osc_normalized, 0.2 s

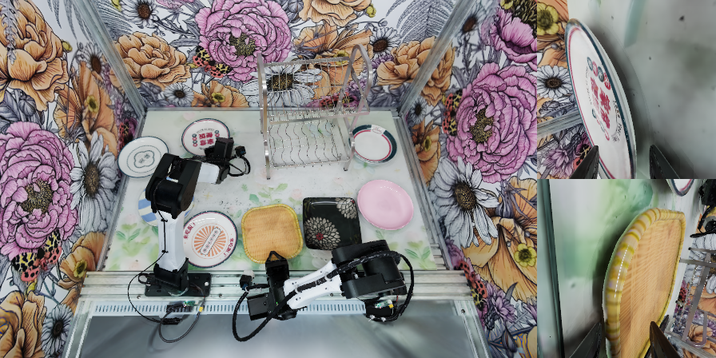R 75 6 31, 80 15 -58, 57 10 82, 40. L 497 242 28, 76 32 -57, -54 -19 -82, 40. Camera -153 30 951, 50 -1 -87, -1 -100 1

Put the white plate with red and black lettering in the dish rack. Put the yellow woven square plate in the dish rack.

[0.004, 0.004, 0.001, -0.002, -0.006, 0.005, 1.00, 0.006, -0.003, -0.003, 0.000, 0.000, 0.000, 1.00]
